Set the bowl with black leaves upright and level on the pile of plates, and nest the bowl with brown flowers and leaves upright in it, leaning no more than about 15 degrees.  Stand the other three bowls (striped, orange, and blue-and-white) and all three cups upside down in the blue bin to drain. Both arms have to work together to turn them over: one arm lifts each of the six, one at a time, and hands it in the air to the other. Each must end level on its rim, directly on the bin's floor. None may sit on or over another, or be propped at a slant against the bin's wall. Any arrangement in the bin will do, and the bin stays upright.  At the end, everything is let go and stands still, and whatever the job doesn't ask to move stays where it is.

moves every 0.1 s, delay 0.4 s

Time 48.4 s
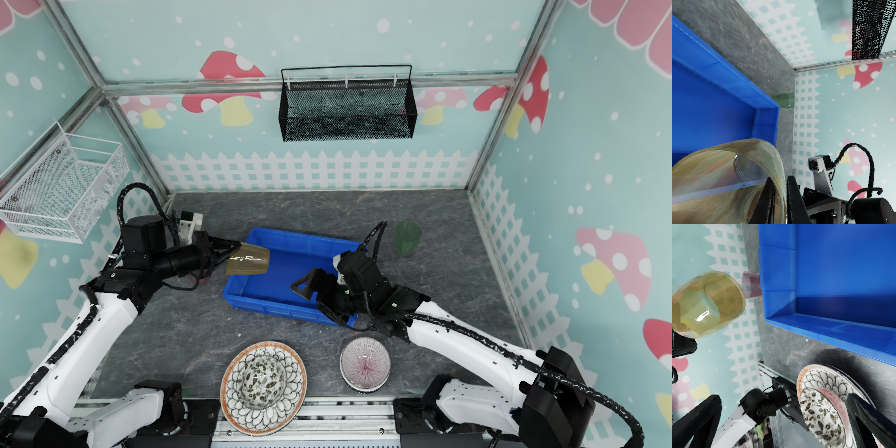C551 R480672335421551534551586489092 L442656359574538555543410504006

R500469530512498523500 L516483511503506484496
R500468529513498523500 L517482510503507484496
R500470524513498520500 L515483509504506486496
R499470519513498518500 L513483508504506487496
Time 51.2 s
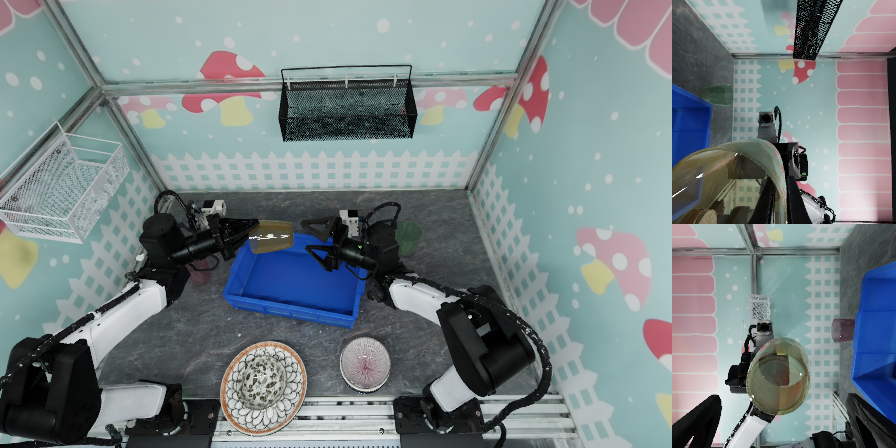C551 R479656366409499541499600501092 L453648369588502547503400499005

hold
hold
hold
hold
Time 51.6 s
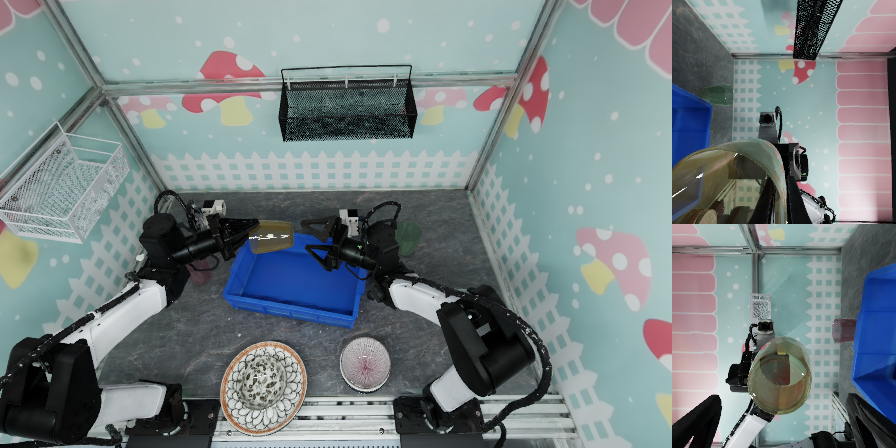C551 R479656366409498540499600503092 L453648369588502547503400499005

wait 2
R499500500499500499500
R497499500499499498500
R495498501499498497500
R493495502500497496500
R489492503501496497500
R486493502500495497500
R483498501499495498500
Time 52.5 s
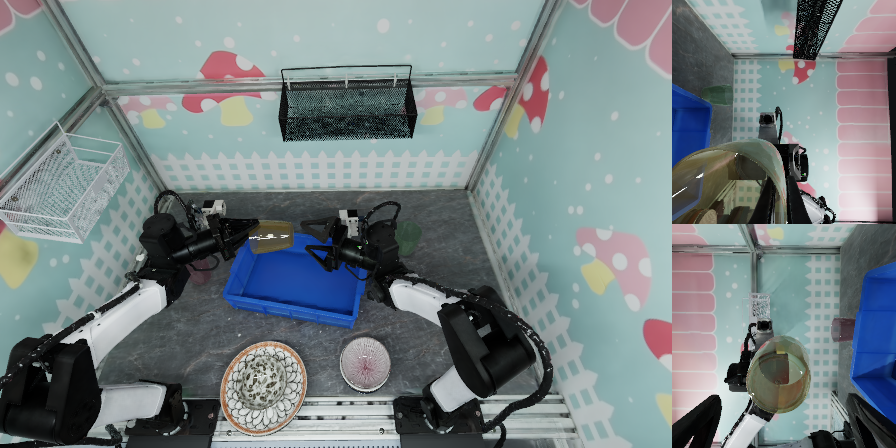C551 R478657365408500540500600502092 L453648369588502547503400499005

R482503501498495498500
R483508503498496498500
R486510504497497497500
R488509505498497498500
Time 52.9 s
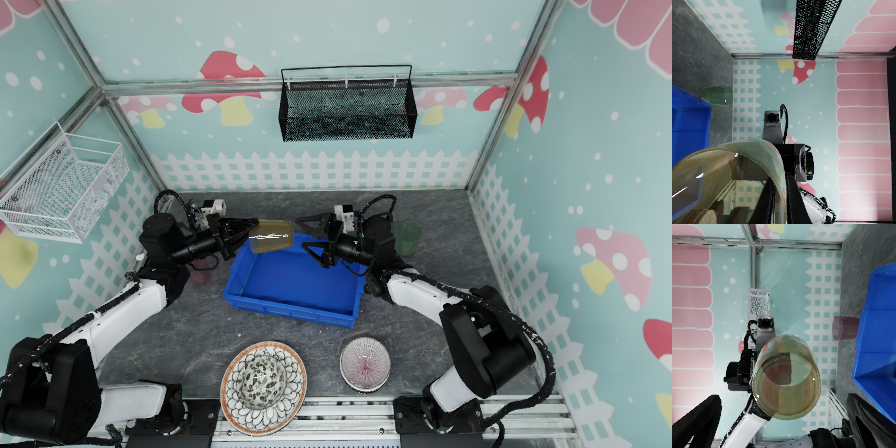C551 R475653365407500537502600504092 L453648369588502547503400499005

R489506505498497498500
R488506505498497499500
R488506504498497499500
R488507504498497499500
